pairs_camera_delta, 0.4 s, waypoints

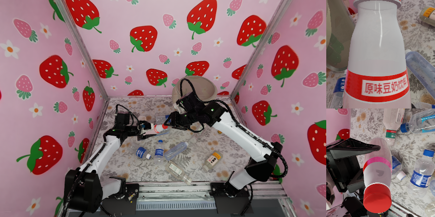R 36 84 674, -66 34 67, 75 33 57, 52. L -58 125 760, 88 4 47, 13 94 -32, 52. Camera 883, -1 -64 -77

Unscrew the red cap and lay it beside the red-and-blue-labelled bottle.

R: position x=-23 y=+7 z=+19 rotation rx=+0.7 ry=-0.4 rz=+0.6 grip=+1 | L: position x=+0 y=+1 z=+1 rotation rx=-0.5 ry=-0.2 rz=+0.1 grip=-6
